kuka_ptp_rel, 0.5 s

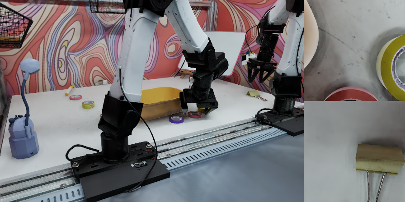R joints -34 82 54 -60 -9 -27, 213 -417 82, 12 11 -99, -13 -98 -12, 58. L joints -75 108 60 -23 -21 -46, 160 -49 14, 42 -19 -89, -41 -91 0, 72. Camera -461 437 320, 85 -42 -32, -45 -89 0

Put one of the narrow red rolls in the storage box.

R: GRIP(56.2)
L: PTP_REL {A1 -0.40, A2 -1.69, A3 2.43, A4 -3.44, A5 -0.76, A6 0.04}
L: GRIP(44.5)
